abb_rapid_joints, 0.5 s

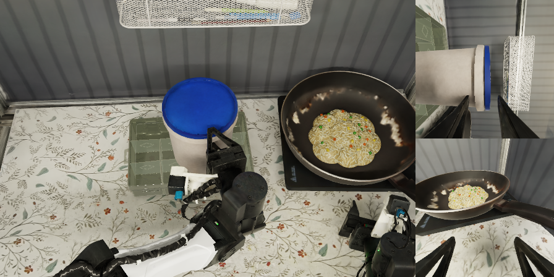R joints -2 85 16 51 12 5, 367 -350 103, 92 -23 -30, -25 -97 -3, 94. L joints -50 125 88 36 -71 -89, 463 -4 228, 94 35 -1, 2 -3 100, 48. Camera -5 -8 921, 56 2 -83, 1 -100 -1
T_ROB_R: MoveAbsJ [-2.3,84.8,16.0,51.1,11.7,5.3], vmax, fine, tool0;
T_ROB_R: g_MoveTo 94.0;
T_ROB_L: MoveAbsJ [-50.2,125.1,87.6,36.2,-70.9,-89.3], vmax, fine, tool0;
T_ROB_L: g_MoveTo 47.7;

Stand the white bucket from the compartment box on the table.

T_ROB_L: MoveAbsJ [-50.2,125.2,87.4,37.0,-69.6,-89.2], vmax, fine, tool0;
T_ROB_L: g_MoveTo 46.9;
